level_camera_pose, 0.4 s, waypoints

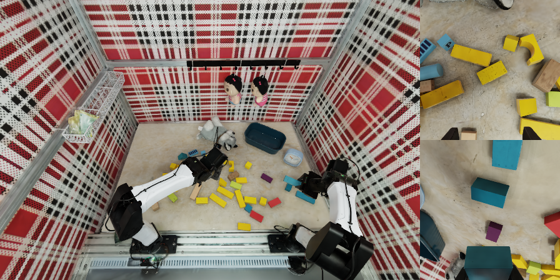R 416 760 347, -20 87 44, -46 32 -83, 29. L 6 720 415, 15 80 58, 92 9 -37, 51. Camera 888, 0 78 63, 100 1 0
R604690337480587544454532417029 L501680354515580558592509463051

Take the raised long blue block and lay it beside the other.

R623703320474595520445502416017 L480689341501593538524536410051
